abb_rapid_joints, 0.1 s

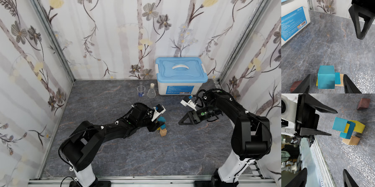R joints 1 101 75 -78 -57 -40, 278 -158 174, -15 84 -52, 45 -41 -79, 58. L joints -40 100 53 16 21 11, 320 -50 135, 37 -80 -48, -91 -42 0, 55. Camera -124 61 905, 63 0 -77, 0 -100 0
T_ROB_R: MoveAbsJ [0.6,101.5,75.1,-77.9,-57.3,-39.5], vmax, fine, tool0;
T_ROB_R: g_MoveTo 57.8;
T_ROB_L: MoveAbsJ [-40.1,100.0,53.0,16.4,21.0,11.2], vmax, fine, tool0;
T_ROB_L: g_MoveTo 55.1;

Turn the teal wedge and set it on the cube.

T_ROB_R: g_MoveTo 58.4;
T_ROB_L: MoveAbsJ [-39.3,95.4,53.0,10.9,21.7,11.4], vmax, fine, tool0;
T_ROB_L: g_MoveTo 55.4;
